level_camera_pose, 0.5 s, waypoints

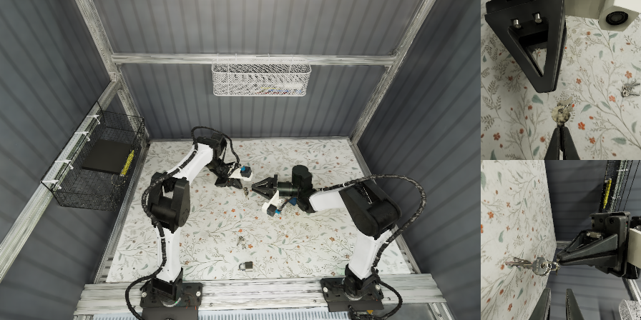R 63 745 491, -98 15 16, -14 -99 7, 16. L 1 742 496, 62 77 -16, -34 8 -94, 5. Camera 890, 1 76 65, 100 -1 0
R516686373402515516486401507016 L500686374562577484466508406005

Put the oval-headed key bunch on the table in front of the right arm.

L503685373562577485466509406000
